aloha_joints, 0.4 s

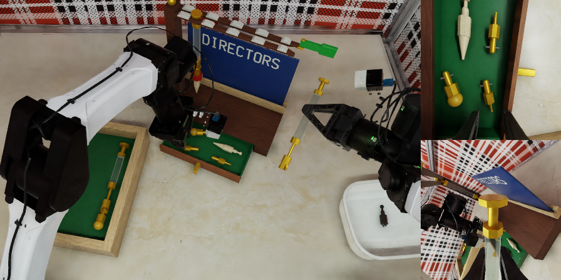R joints -6 75 34 15 -52 37, 354 -216 193, 65 71 -26, 24 -52 -82, 14. L joints -31 135 115 -70 16 79, 371 33 55, -14 -24 -96, -94 33 6, 25. Camera -6 0 755, 47 -4 -88, -2 -100 3
[-0.533, 2.354, 2.005, -1.224, 0.288, 1.379, 0.29, -0.111, 1.303, 0.594, 0.260, -0.907, 0.647, 0.16]

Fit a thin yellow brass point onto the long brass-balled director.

[-0.494, 2.326, 1.953, -1.182, 0.359, 1.230, 0.28, -0.111, 1.303, 0.594, 0.260, -0.907, 0.647, 0.00]
